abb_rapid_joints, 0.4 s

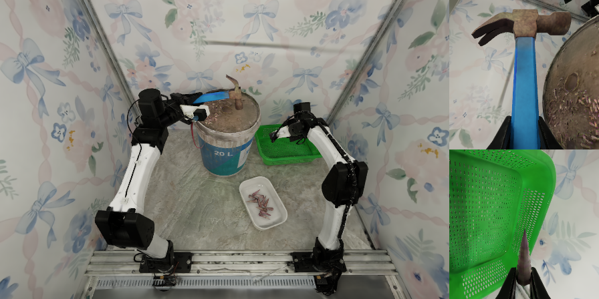R joints 7 118 113 -45 2 -103, 549 -246 207, 64 4 -77, 73 31 61, 14. L joints -4 88 97 -10 40 75, 440 162 480, 71 -71 -2, -21 -18 -96, 25. Camera -119 78 884, 63 -1 -78, 0 -100 1
T_ROB_R: MoveAbsJ [6.7,118.2,113.1,-44.8,1.7,-102.8], vmax, fine, tool0;
T_ROB_R: g_MoveTo 14.0;
T_ROB_L: MoveAbsJ [-4.4,87.8,96.8,-10.0,40.0,75.1], vmax, fine, tool0;
T_ROB_L: g_MoveTo 24.6;

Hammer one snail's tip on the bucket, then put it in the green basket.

T_ROB_R: MoveAbsJ [3.9,131.5,121.5,-45.6,0.1,-101.8], vmax, fine, tool0;
T_ROB_R: g_MoveTo 0.0;
T_ROB_L: MoveAbsJ [-4.4,87.8,96.8,-9.9,40.0,75.1], vmax, fine, tool0;
T_ROB_L: g_MoveTo 0.0;
